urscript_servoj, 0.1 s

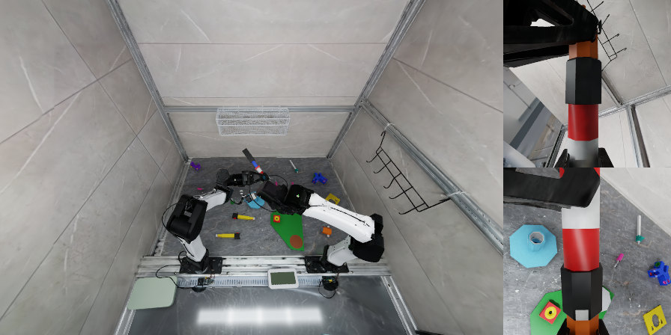R joints 63 89 93 -69 39 18, 251 -50 290, 71 0 -70, 41 -81 42, 19. L joints -22 99 54 68 66 104, 320 8 319, 0 -99 17, 56 -14 -82, 20. Camera -122 65 910, 65 -1 -76, -1 -100 0
servoj([1.0974, 1.5545, 1.6229, -1.2096, 0.6875, 0.3140]) # right
rq_move(203) # right
servoj([-0.3904, 1.7324, 0.9359, 1.1945, 1.1517, 1.8065]) # left
rq_move(202) # left

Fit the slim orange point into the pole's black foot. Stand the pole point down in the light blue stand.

servoj([1.0952, 1.5513, 1.6274, -1.1805, 0.6901, 0.3129]) # right
rq_move(255) # right
servoj([-0.3922, 1.7316, 0.9385, 1.1891, 1.1598, 1.8068]) # left
rq_move(255) # left
